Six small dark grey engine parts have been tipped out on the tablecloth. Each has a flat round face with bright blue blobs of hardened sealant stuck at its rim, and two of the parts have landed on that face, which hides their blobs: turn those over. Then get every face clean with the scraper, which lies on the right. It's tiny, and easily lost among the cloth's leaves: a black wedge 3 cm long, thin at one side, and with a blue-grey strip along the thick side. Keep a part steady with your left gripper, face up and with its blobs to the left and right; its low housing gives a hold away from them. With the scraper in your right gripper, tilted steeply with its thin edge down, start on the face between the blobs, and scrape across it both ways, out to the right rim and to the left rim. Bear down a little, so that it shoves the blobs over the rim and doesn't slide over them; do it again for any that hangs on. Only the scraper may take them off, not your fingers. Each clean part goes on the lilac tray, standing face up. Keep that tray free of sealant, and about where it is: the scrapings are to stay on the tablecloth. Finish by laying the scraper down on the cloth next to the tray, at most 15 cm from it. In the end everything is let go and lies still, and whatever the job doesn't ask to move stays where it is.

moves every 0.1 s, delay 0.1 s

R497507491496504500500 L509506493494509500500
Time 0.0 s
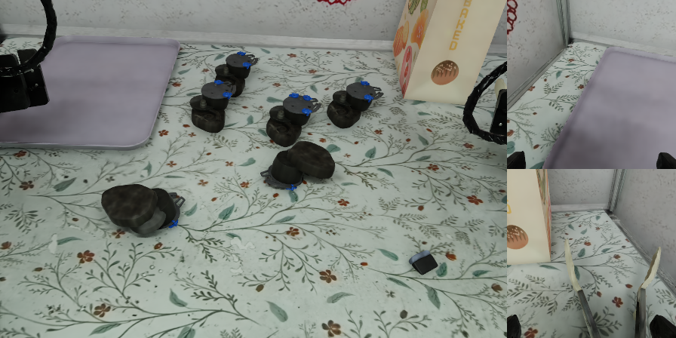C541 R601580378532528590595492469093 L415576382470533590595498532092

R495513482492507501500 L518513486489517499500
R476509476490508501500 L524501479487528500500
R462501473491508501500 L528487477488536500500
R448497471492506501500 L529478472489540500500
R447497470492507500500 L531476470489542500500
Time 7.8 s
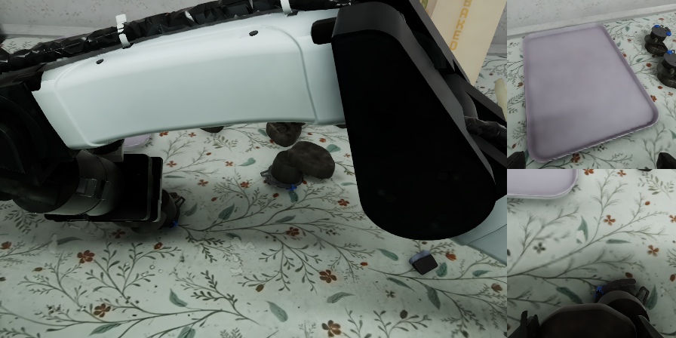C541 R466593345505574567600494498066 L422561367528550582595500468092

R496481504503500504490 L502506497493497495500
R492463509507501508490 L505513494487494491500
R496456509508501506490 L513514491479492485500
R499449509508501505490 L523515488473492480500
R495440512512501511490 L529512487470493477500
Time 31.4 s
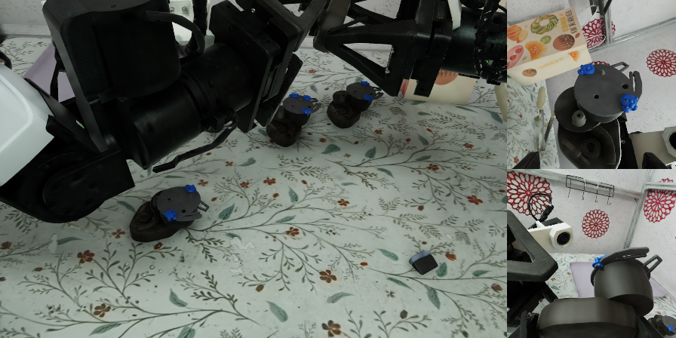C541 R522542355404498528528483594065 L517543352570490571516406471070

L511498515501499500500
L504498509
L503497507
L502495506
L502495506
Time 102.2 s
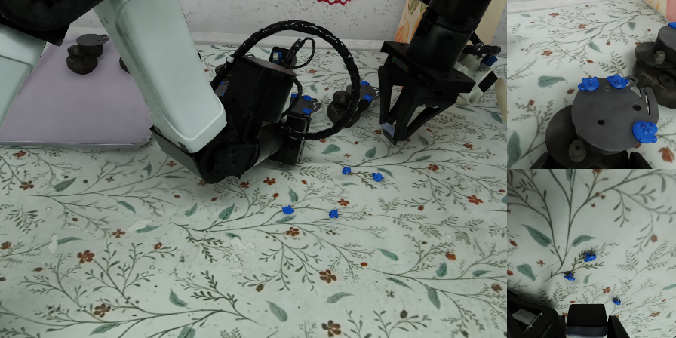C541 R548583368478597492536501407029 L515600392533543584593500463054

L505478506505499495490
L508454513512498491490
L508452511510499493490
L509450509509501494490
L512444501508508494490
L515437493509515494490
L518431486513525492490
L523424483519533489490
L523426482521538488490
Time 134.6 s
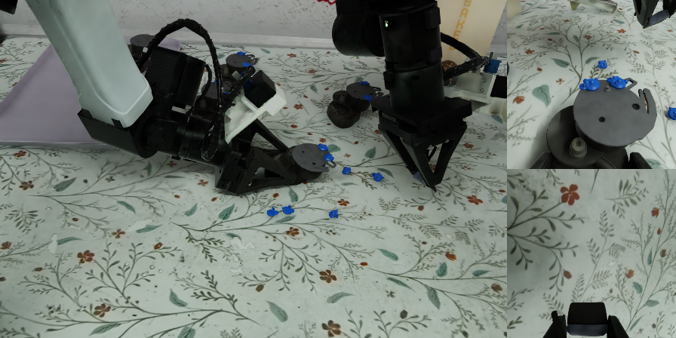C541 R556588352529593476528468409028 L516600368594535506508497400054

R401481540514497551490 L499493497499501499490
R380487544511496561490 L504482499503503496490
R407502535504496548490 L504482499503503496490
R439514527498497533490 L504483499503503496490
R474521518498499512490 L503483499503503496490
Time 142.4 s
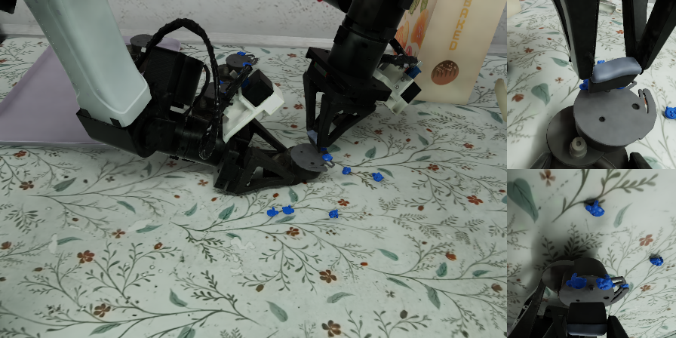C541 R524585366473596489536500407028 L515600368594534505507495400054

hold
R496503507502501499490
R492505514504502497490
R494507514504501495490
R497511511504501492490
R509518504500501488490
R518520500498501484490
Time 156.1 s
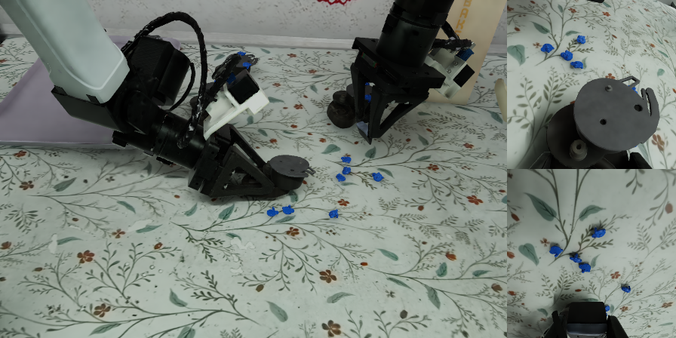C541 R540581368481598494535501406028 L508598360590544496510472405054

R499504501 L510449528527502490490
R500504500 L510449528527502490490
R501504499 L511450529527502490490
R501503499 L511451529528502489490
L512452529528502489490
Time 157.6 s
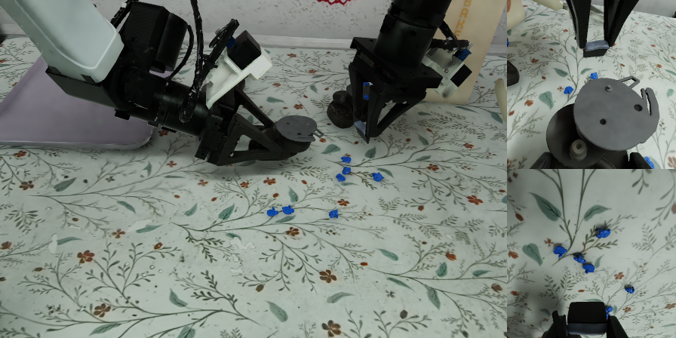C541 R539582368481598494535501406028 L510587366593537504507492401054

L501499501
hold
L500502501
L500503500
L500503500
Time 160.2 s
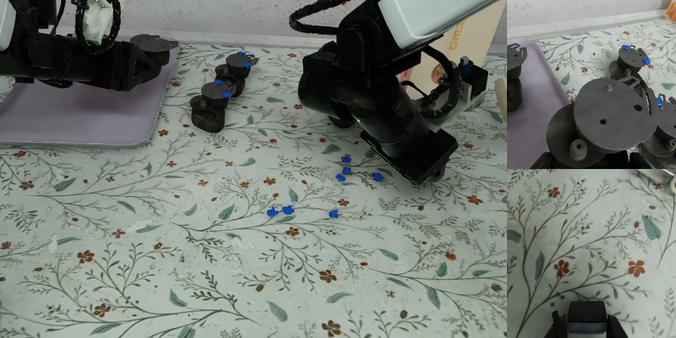C541 R564597363563570533548497412027 L453584411545545577589486456054

R513509507514497486490 L464516530510464503490
R510511506511498489490 L479525519509471503490
R507507505508498492490 L488511513510480503490
R505507503505499494490 L489493513512486503490
R504507500503499497490 L486481514512488503490
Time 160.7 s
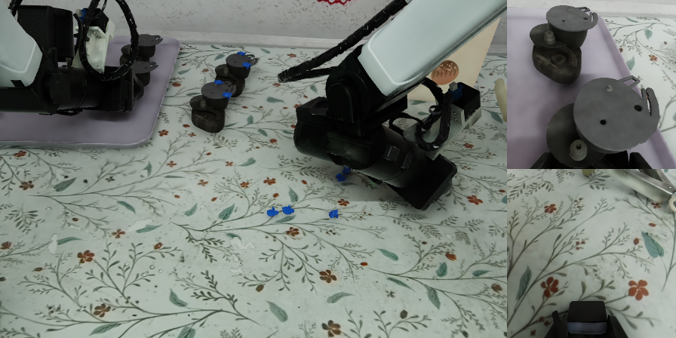C541 R567601364571558540550498414027 L448598414527548584596487477054

R503507499 L485481513511489504490
R502507498501500499516 L485481513511489504490
R502507498500501500516 L485481513511489504490
R502507498500501500514 L485481513511489504490
R502503498 L485481513511489504490
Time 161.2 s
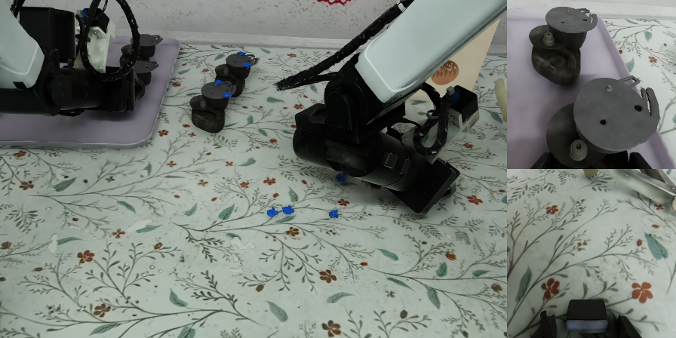C541 R568602364571557541551499414042 L448598415526547584596487477054

R502503498 L485481512511489504490
R502503498 L486481511510490503490
R500500501496500507500 L488482510509492503490
R498497505492499515500 L490483509508494502490
R497498504492499514500 L493484508508496501490
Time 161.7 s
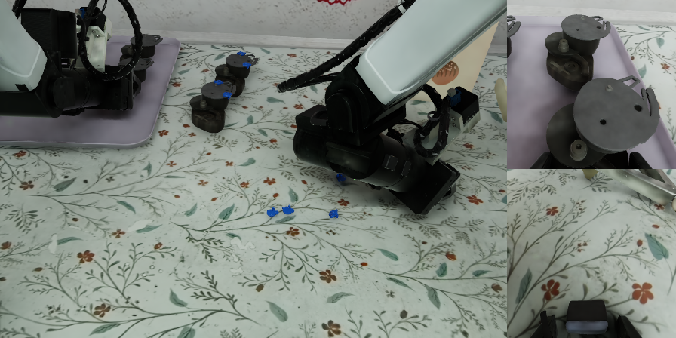C541 R568602365570558542551500414042 L446598416520545587598490483054

R496498504493499512500 L496484507508498501490
R495497503496498506500 L498484507507499500490
R495497502498498505500 L500484506507500500490
R494497502499499505500 L500485506507500500490
R494497502499499505500 L501485506507500500490
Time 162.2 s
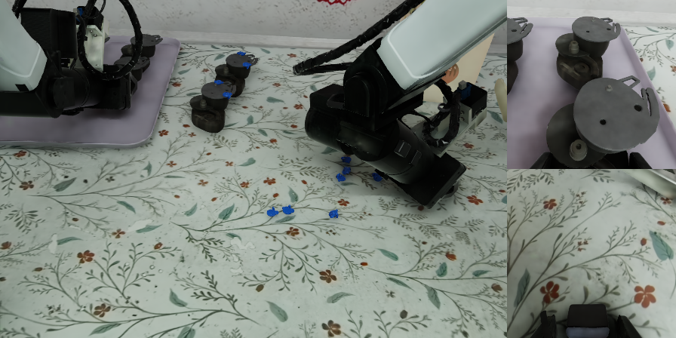C541 R568602365565565538551499414042 L444597416517545588599492486054

R495497501500499504500 L501485506507500500490
R496497502500500503500 L500485506507500500490
R498497502 L501485506507500500490
R500497502 L501485506507500500490
R500497502 L501485506507500500490
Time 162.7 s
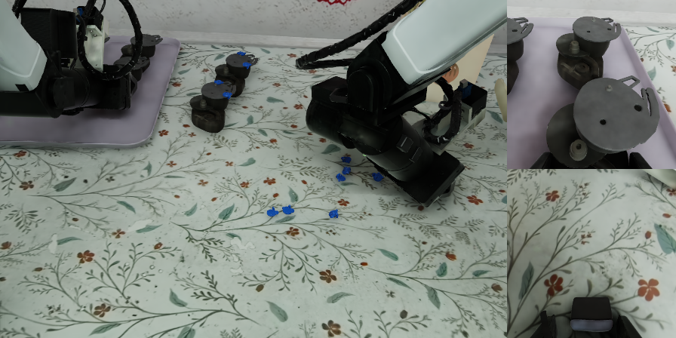C541 R567602365562569537552500414042 L445597416516545588599492486054

R500497502 L500485506507500500490
R500497502 L500485506507500500490
R500497502 L500485506507500500490
R501497501 L500485506507500500490
R502497501 L500485506507500500490
R502497501 L500485506507500500490
R502497501 L500485506507500500490
R504496499 L500490506508501500490
R506496497501500497500 L501494506508501500490
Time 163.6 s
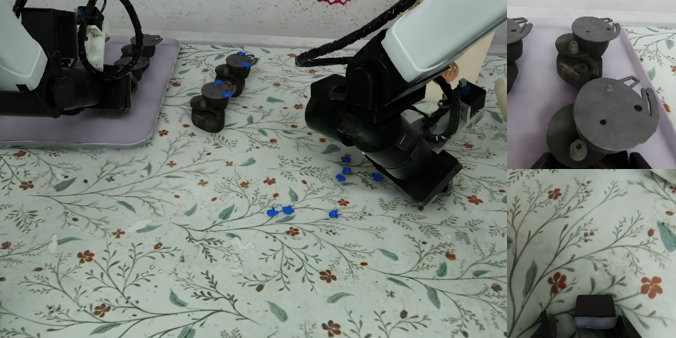C541 R566602365562569537552500414042 L445597416516545588599492486054

R506495495501501497500 L500499508510501500490
R508494493501501497500 L500506509510501500490
R507496498502500498500 L500516504505501500490
R506498503503499499500 L500522499501501500490
R506500504502499498500 L499529492495501500490
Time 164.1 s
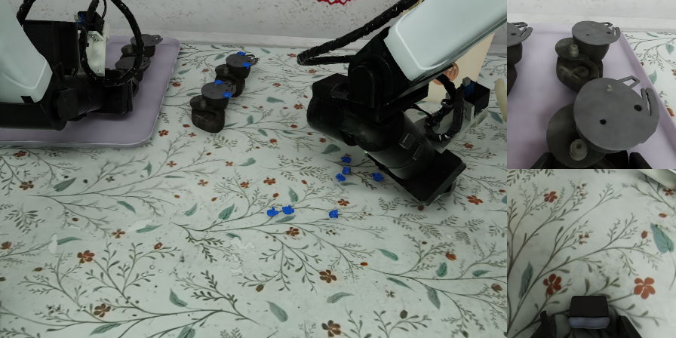C541 R567601365562569537551500414042 L445599418517540590599492485054

R507501503 L499539486489501500490
R506500502 L499539486488501500520
R505500501 L499539486489501500520
R504499501 L499538486489501500518
R504499501 L498549482483500501500
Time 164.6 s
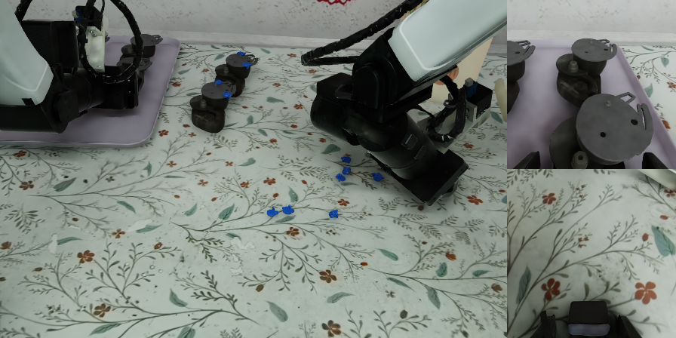C541 R568602365562569537551500414042 L445594420517531593599493484072

R504499501 L498558480479500501500
R504499501 L498561478478500501500
R503498502 L497548476479500501500
R502498502 L497533475482500501500
R501498502 L498516466483498501500
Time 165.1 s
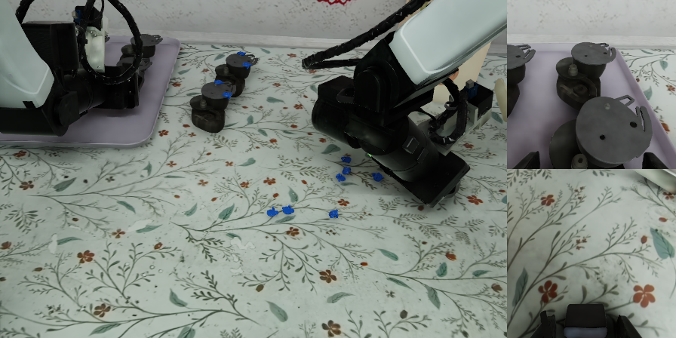C541 R569602365563568538552500414042 L445597418517534592599493484072

L498499460485496501500
L503486457487493502500
L508485456488491502500
L522494454486490503500
L528503453484489503500
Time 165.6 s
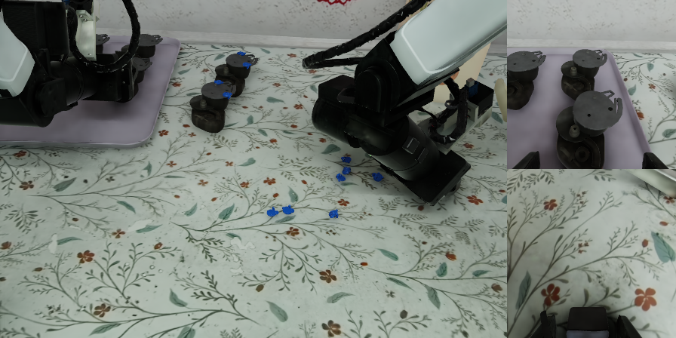C541 R569602365563567539552501414042 L449583406513534593599494488072

L537502458486487504500
L542499463488486505500
L544503466489486505500
L542507467490486505500
L532523474489485506500
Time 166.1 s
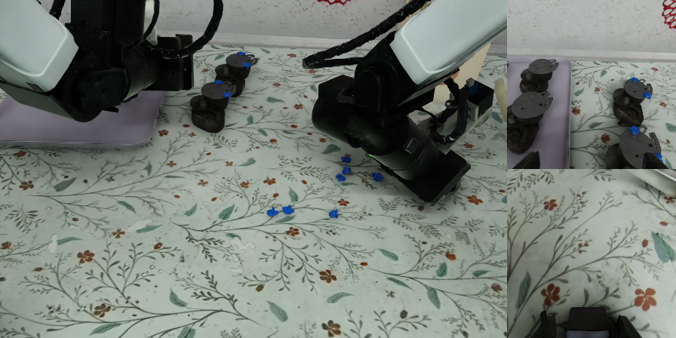C541 R569602365563567539552501414042 L473573396510533594599494491072

L525537478489486507500
L513549486490487506500
L506559490491488506500
L496554490491491507500
L492543490492495507500
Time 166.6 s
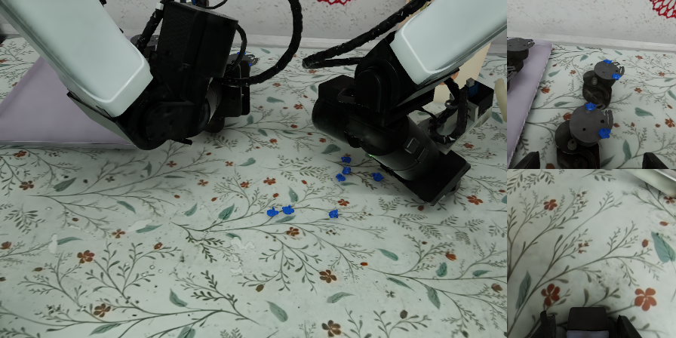C541 R569602365563567539552501414042 L488583390502536593600494500072

L490528491493496507500
L489523491493497507500
L489525490491497508500
L488527489490497509500
L488528489490497509500
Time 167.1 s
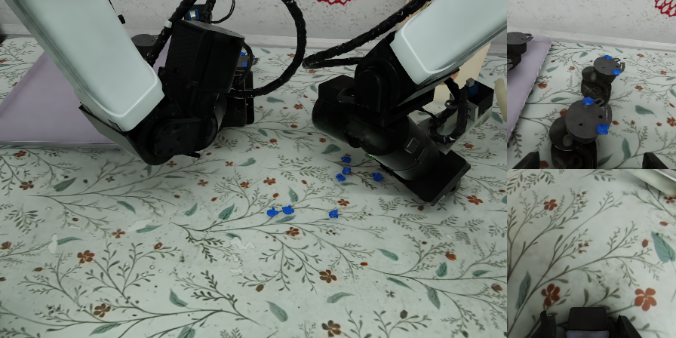C541 R569602365563567539552501414042 L488583391503533594600492500072

L488528489490497509500
L489528489490497509500
L490526489490498508500
L492521491492499507500
L494515494494500505500
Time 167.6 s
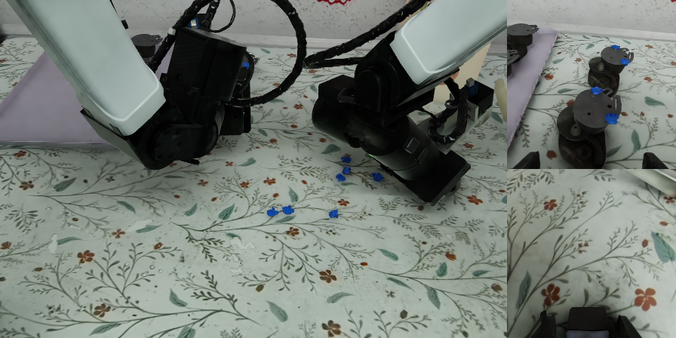C541 R569602365563567539552501414042 L486587389499537593600496503072

L496510496496500504500
L498506498497500502500
L499503499
hold
hold
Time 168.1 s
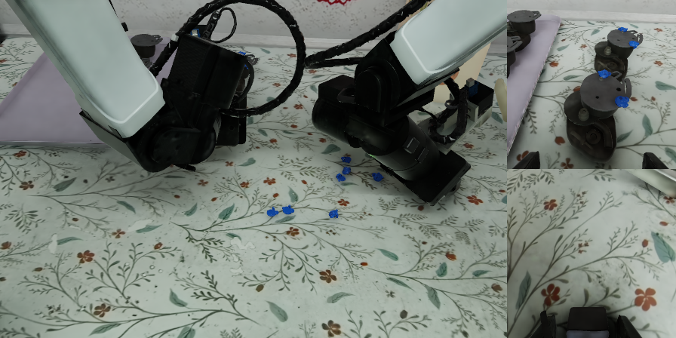C541 R569602365563567539552501414042 L485590388497541591600500503072

L501498501
L501498501
L501498501
L501498501
L501498501
L501498501
L501498501
L501498501
R500500499499501500460 L503498507502501499500
R500500499499501500460 L505498512503502499500
R500500500500501500472 L505504521503502499500
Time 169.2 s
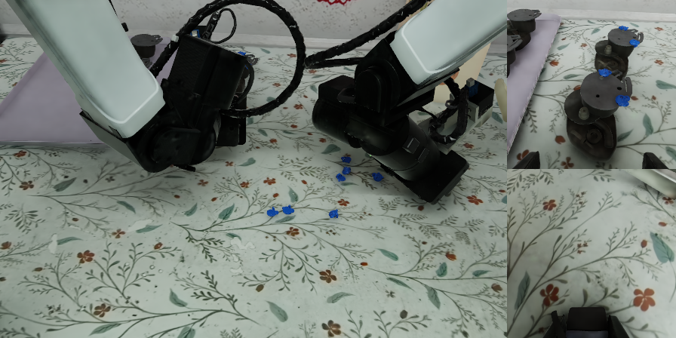C541 R569602365563567538552500414029 L485591388497541591600500503072

R499501501500501501472 L506508528503503499500
R499501501500501501472 L502511533503502499500
L499512533502502499500
R501490498499500500490 L499509524501501499500
R503479495498500498490 L499506516500500500500
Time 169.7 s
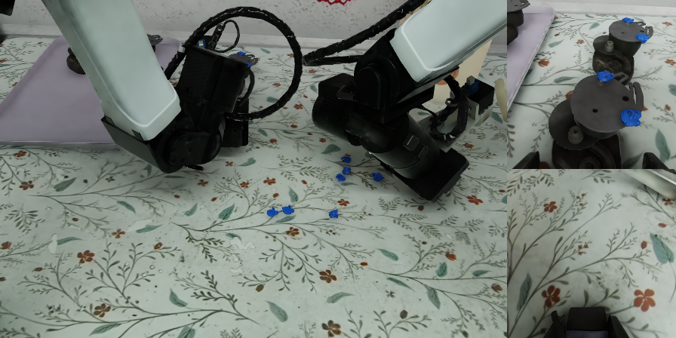C541 R569601365563567538551500414029 L485598396497542591600500503072

R501473498499500499490 L501501509
R498473501501500501490 L501499507
R499483500 L500500505
R501493498 L500500504
R502498498 L499500504
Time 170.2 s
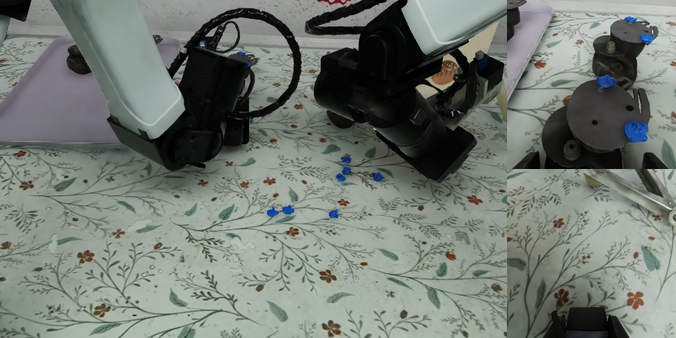C541 R569593366563567538551501414029 L486599399497542591600500504072

L499499504
L499499504
L499500503
hold
hold
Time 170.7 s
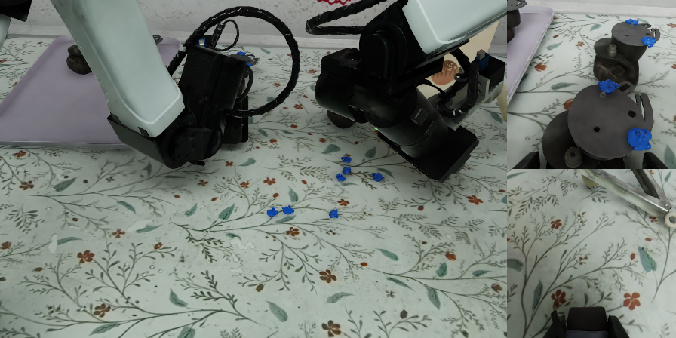C541 R569593365563567538551500414029 L485599400497542591600500504072

hold
hold
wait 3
L497503497499500500500
L495506494497501499500
L495506494
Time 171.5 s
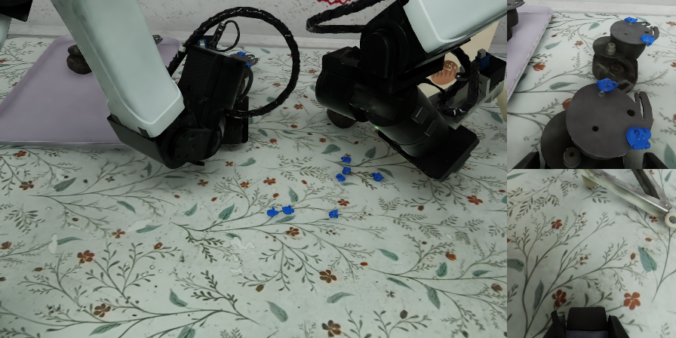C541 R569593365563568538551501414029 L485599400497542591600500503072

L495505494
L497503495498500500460
L498502495499500500460
L498502495499500500460
L498502495499500500460
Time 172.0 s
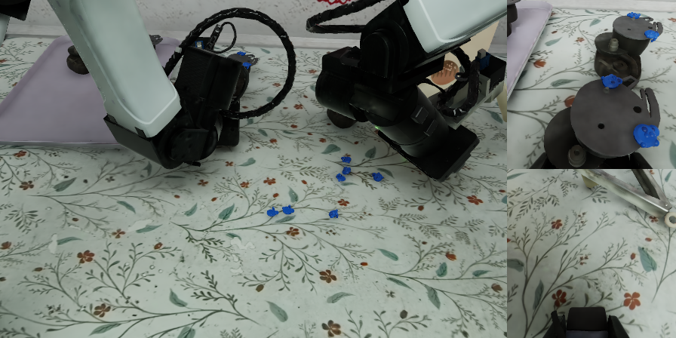C541 R569593365563568538551501414029 L485600400498543590600500502054

L498502495499500500460
L501479505507498497490
L504456515514496493490
L504453513512497495490
L504451511510498497490
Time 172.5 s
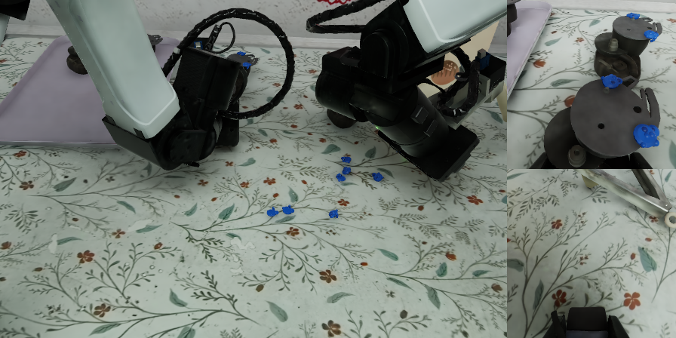C541 R569593365563568538551501414029 L485600399499543590600499502054

L510444505510505498490
L518436500511513497490
L529427496516524494490
L540419497522532491490
L545419497525536489490
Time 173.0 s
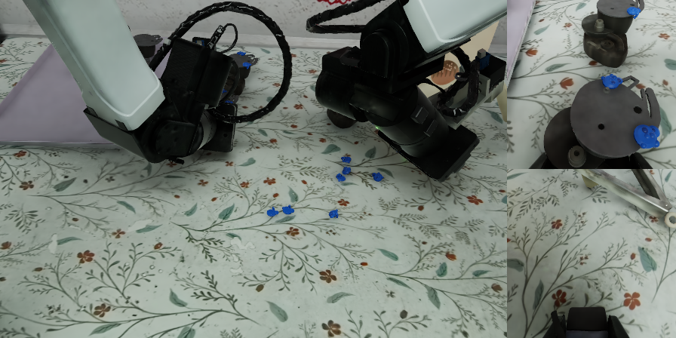C541 R569593365563568538551501414029 L486599391511552585599504484054

L549419496527539488490
L550419494527541487490
L552419491527543487490
L553425488525544487490
L552430484523545488490
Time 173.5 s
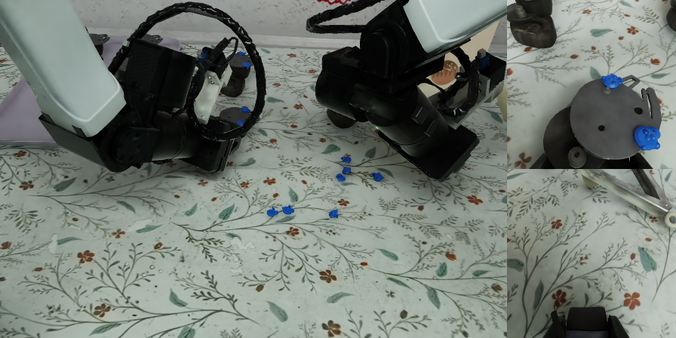C541 R569593365563568538551501414029 L493599381546555570584500445054

R494501496496500505490 L552427486524545488490
R489501492491501509490 L552423488525545487490
R477498490486502519490 L551428485523546486490
R466494490483503526490 L549433484522547486490
R458490492483503532490 L547439484521547485490
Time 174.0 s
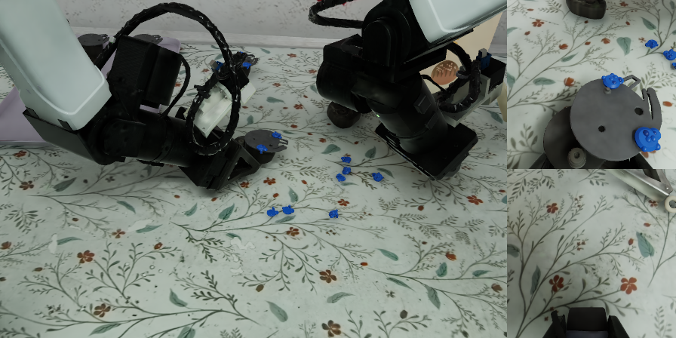C541 R564592364553579530549500413029 L501599369572556541553495415054

R455490490482503534490 L544447483519548484490
R454492489480503534490 L535453495520545483490
R453494489479503534490 L527462505519541482490
R451495489479503535490 L519469511519530483490
R451498489478503534490 L514472510518522483490
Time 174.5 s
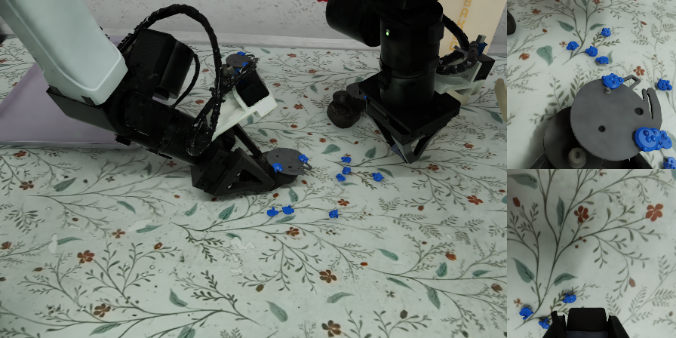C541 R551587363520597513544503410029 L507599364584552511517494402054

R450497490478502535490 L512477505516515484490
R448495492479502536490 L510483502514512486490
R445492497482502538490 L510485501512509488490
R443488503484503539490 L509488500510508490490
R444489506486503538490 L507495499505506494490
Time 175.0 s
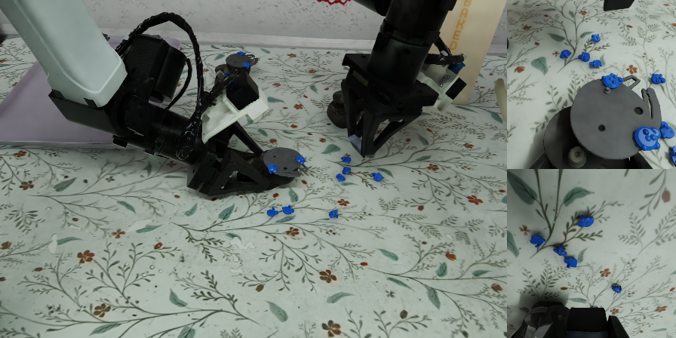C541 R534583362475597491538501408029 L507600365589545507508500400054

R447490507486504536490 L505502498499503497490
R455499503487504530490 L504505497498503499490
R461508500488503525490 L503508496497502500490
R467516498491502519490 L503507496497502500490
R473523496492501514490 L503507496497502500490
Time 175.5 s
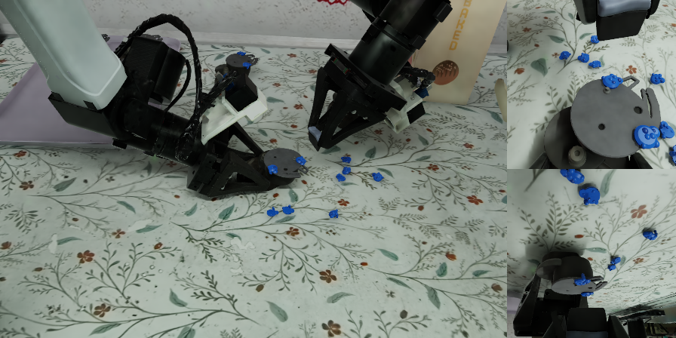C541 R522584362447583481534500406029 L507600365589545506507500400054

R480514497496500510490 L502507496497502500490
R484504499499499507490 L502507496497502500490
R487498500500498506490 L502507496497502500490
R487497500500498506490 L502507497497502500490
R488497499500498506490 L501507497
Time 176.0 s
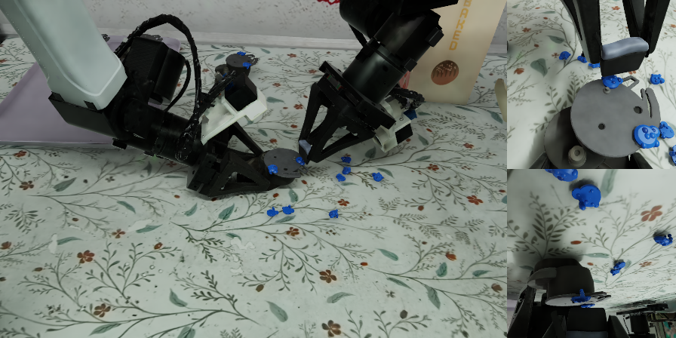C541 R521587362444580480533499405029 L507600365590544505507499400054

R488497500499499506490 L500507498
R488498499499499505490 L500507498
R488498500499499505490 L500507498
R489498500500499504490 L500507498
R492499500500499503490 L500507498
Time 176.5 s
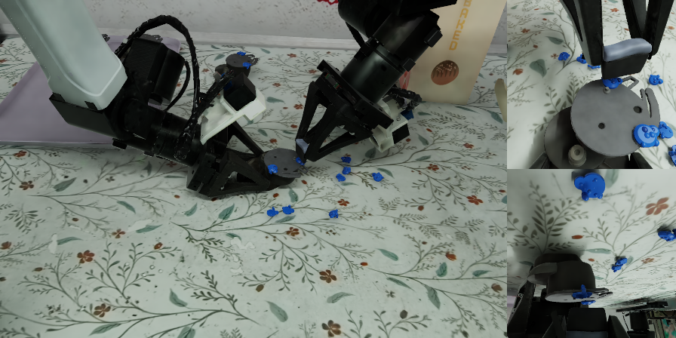C541 R519586361442579479534500406029 L507600365590543505506498400054

R495501501 L500507498
R498502501 L500507498
R499502501 L500507498
R500502501 L500507498
L500507498
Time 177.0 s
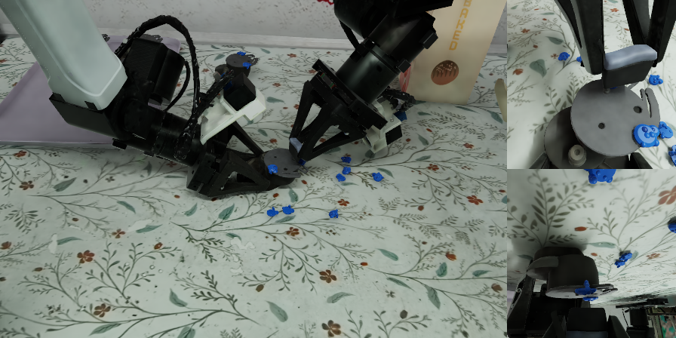C541 R518586361441578479534500406029 L507600365590543505506498400054

L500507498
L500507498
L500507498
L500507498
L500507498
R495503500500497505490 L501502500498501498490
R490506501500493509490 L502498501498501494490
R493512499499495508490 L502498501498501494490
R499516497498497506490 L502498500499500496490
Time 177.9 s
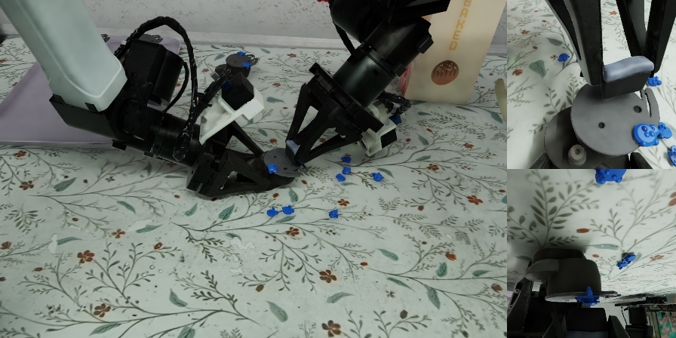C541 R516589362438575476537500407029 L507600365592540503505496400054

R508516494498499500490 L502498500
R514522491496500494490 L502498500
R507513490497500495490 L500505499499499501490
R500504490499501498490 L497511498496497504490
R496503483497500499490 L496513497495497505490
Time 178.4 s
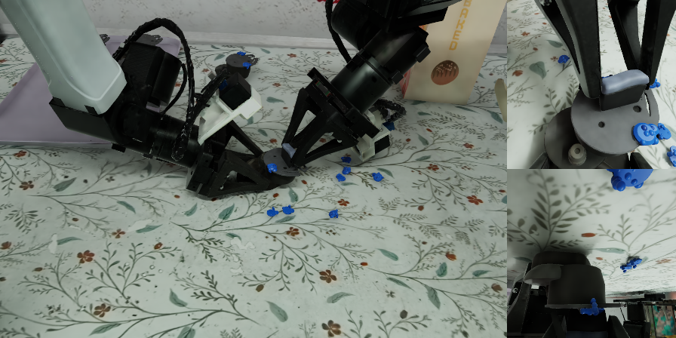C541 R515589362436573476537502407029 L507600365592539503505495400054

R493503476496498500490 L496516497495496506490
R494505469492496499490 L493523495493495508490
R497506464488496498490 L491529493491494511490
R495507455482495499490 L488536493489492514490
R492507446476494500490 L485543491487491516490
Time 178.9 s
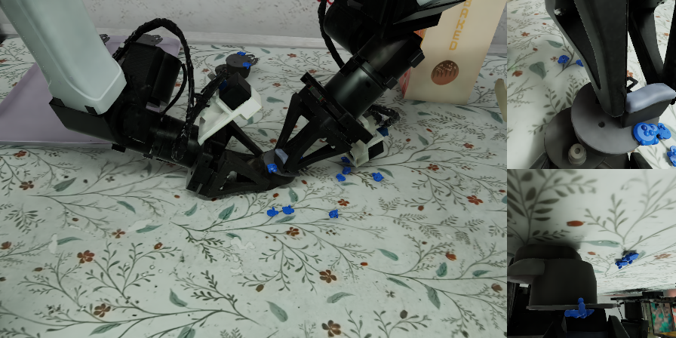C541 R513589359435572474538501407029 L507600365592539503505496400054

R488502438473493503490 L483548491487490518490
R484496429469491505490 L481552490486489520490
R484494431470491506490 L480553490486488521490
R493491457478496504490 L479555490486488521490
R501490480486501503490 L487533503494490515490
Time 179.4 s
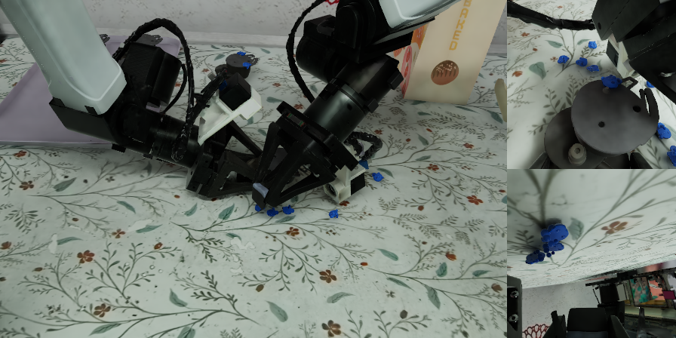C541 R506588341436560452548483414029 L507600365592539503505496400054

R503493487490501502490 L496511515502492509490
R507484516506505500490 L500499515504494505490
R511473544521508499490 L504487515507497500490
R529482563531510481490 L505483512507499498490
R544493572538511465490 L506478510507500496490
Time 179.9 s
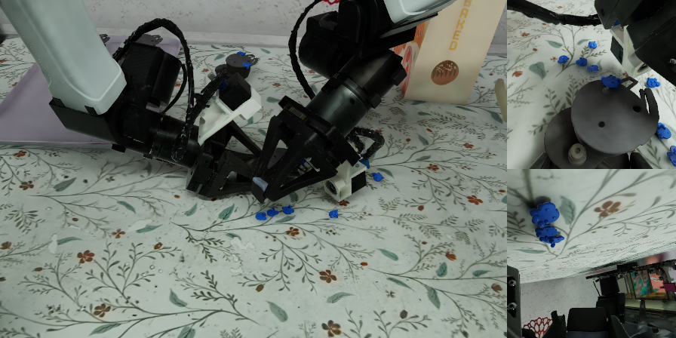C541 R507584349435565461544490411029 L507600365592539503505496400054

R539511550530508460490 L506479511507500497490
R532524525520505459490 L506479511507500497490
R523524508510502469490 L506479511507500497490
R515521501505500478490 L506479511507500497490
R519521496501501483490 L506479511507500497490
